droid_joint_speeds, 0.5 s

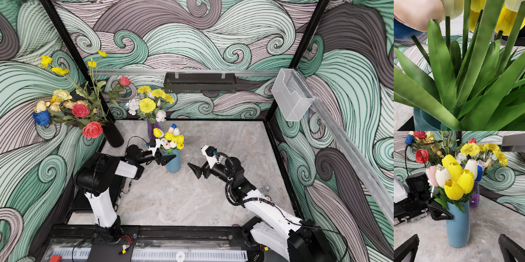R joints 32 60 28 27 -21 0, 268 -60 253, 59 80 -8, 80 -60 -2, 94. L joints -14 110 39 79 59 -3, 357 67 182, 29 -96 8, -95 -29 -7, 77. Camera -128 -65 886, 66 1 -75, 1 -100 0

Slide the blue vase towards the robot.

[0.01, 0.01, 0.01, 0.00, -0.01, 0.00, 0.00, 0.00, 0.02, 0.01, 0.05, 0.00, -0.02, 0.25]
